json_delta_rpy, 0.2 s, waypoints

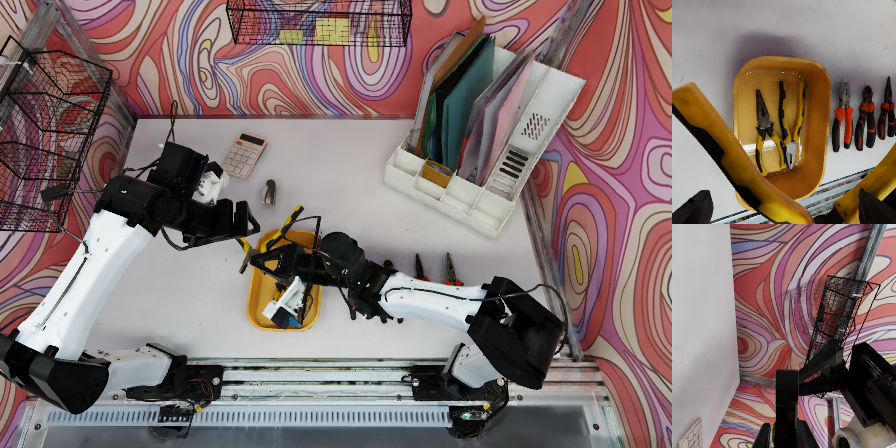R 191 108 216, 19 97 -14, -8 15 98, 14. L 248 151 234, 23 -42 -88, -2 -91 42, 81. Camera -110 -45 933, 47 0 -88, 0 -100 0

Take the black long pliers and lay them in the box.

{"right": {"position": {"x": 0.6, "y": 0.3, "z": -0.9}, "rotation": {"roll": 0.2, "pitch": -0.1, "yaw": 0.2}, "grip": 0.00}, "left": {"position": {"x": 20.4, "y": -53.1, "z": 7.1}, "rotation": {"roll": 3.7, "pitch": -2.9, "yaw": -27.0}, "grip": 0.91}}
